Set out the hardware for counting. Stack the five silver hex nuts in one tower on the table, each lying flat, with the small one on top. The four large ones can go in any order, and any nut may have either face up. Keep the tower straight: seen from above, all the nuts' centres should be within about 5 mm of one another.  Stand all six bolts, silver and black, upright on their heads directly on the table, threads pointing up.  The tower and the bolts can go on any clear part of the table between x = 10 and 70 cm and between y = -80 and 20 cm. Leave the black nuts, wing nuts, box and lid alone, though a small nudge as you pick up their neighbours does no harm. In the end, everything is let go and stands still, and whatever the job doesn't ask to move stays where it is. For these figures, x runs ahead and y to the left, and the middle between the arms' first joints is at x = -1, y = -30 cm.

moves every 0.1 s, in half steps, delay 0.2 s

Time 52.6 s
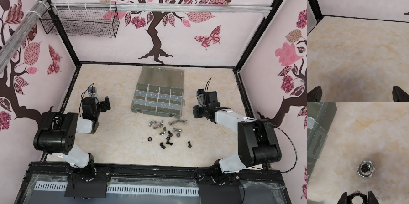C556 R564707376491581557599500516024 L423699390492539592599498510088

R510480525513506501500
R510480525513506501500
R509482523511506502500
R504486517508504501500
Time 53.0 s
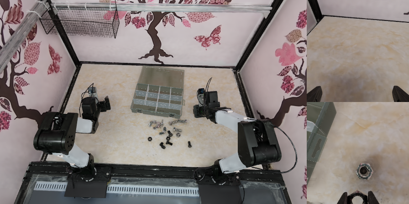C556 R565706377491580559599500515024 L423699390492539592599498510088

R501490512
R500494507
R500496503
hold
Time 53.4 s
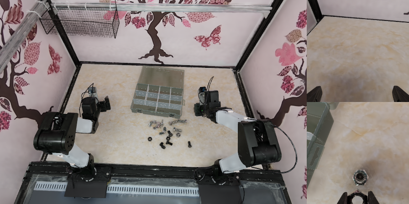C556 R566704379492578562599500513024 L423699390492539592599498510088

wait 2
R501502504
R501504512
R502510523
R503516532
R502514528
